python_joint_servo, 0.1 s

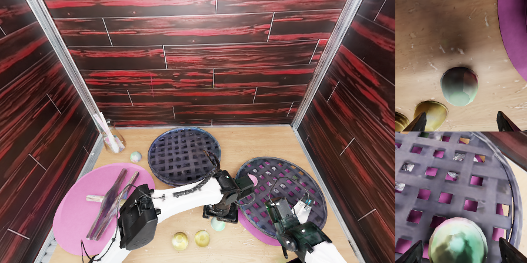R joints 19 41 23 -49 39 55, 177 -350 83, 50 -49 -72, -69 -72 2, 82. L joints -64 128 112 -73 0 -55, 190 -85 65, 0 0 -100, -16 -99 0, 76. Camera -75 -27 796, 70 3 -71, 2 -100 -3
right.servo_j([0.340, 0.722, 0.404, -0.854, 0.684, 0.955])
right.gripper.move(0.082)
left.servo_j([-1.122, 2.242, 1.950, -1.280, 0.006, -0.960])
left.gripper.move(0.076)

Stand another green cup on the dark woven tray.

right.servo_j([0.281, 0.737, 0.590, -1.007, 0.570, 0.800])
left.servo_j([-1.122, 2.244, 1.817, -1.131, 0.001, -0.961])
